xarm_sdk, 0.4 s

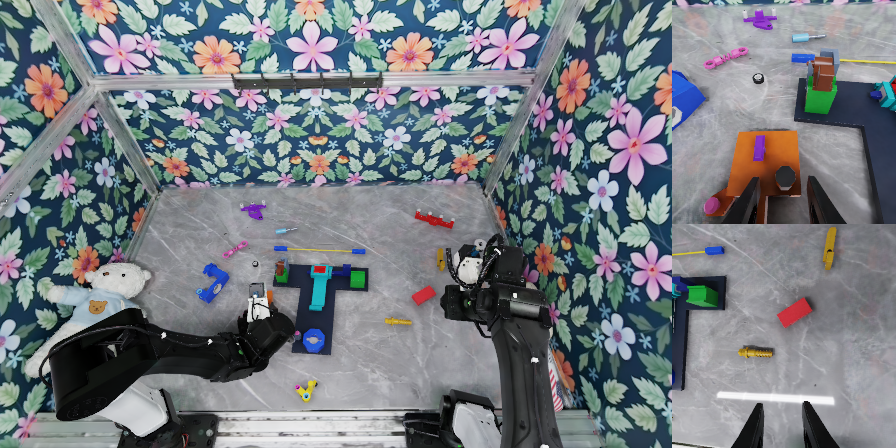R 218 -306 181, 46 18 -87, 0 -98 -20, 27. L 272 126 51, 87 9 -49, 8 -100 -5, 34. Camera -119 -67 883, 62 1 -78, 0 -100 -1
right.set_servo_cartesian([218.2, -305.7, 181.2, -166.9, -26.6, -6.0])
right.set_gripper_position(250)
left.set_servo_cartesian([272.5, 126.0, 50.7, -174.8, -60.3, -0.2])
left.set_gripper_position(314)

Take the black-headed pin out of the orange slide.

right.set_servo_cartesian([218.2, -305.8, 181.2, -166.8, -26.6, -6.0])
right.set_gripper_position(243)
left.set_servo_cartesian([277.3, 123.9, 45.2, -174.6, -60.2, -0.9])
left.set_gripper_position(316)
